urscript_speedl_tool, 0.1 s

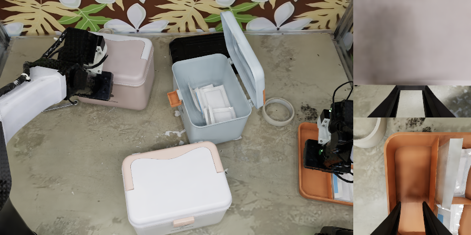R 358 760 353, 6 96 29, 98 0 -19, 43. L -193 666 519, 9 84 53, 99 0 -16, 42. Camera 789, 0 84 54, 100 0 0

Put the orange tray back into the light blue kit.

speedl(in_tool([0.000, 0.000, 0.000, 0.00, 0.00, 0.00]), a=5) # right
rq_move(140) # right
speedl(in_tool([0.000, 0.000, 0.000, 0.00, 0.00, 0.00]), a=5) # left
rq_move(171) # left
